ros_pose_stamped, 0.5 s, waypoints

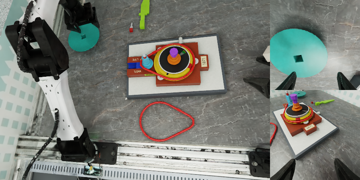R 259 -216 111, 47 75 -47, 84 -54 -1, 71. L 467 353 78, 1 0 -100, 22 -98 0, 70. Camera -1 3 712, 31 21 -93, 7 -98 -20
right_pose: {position: {x: 0.2586, y: -0.2155, z: 0.1110}, orientation: {x: -0.753, y: -0.410, z: -0.448, w: 0.252}}
right_gripper: {position: 0.0710}
left_pose: {position: {x: 0.4667, y: 0.3528, z: 0.0776}, orientation: {x: 0.994, y: 0.111, z: 0.006, w: 0.001}}
left_gripper: {position: 0.0696}

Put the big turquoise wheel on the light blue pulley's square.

right_gripper: {position: 0.0716}
left_pose: {position: {x: 0.4704, y: 0.3547, z: 0.0639}, orientation: {x: 0.994, y: 0.106, z: -0.001, w: 0.000}}
left_gripper: {position: 0.0699}
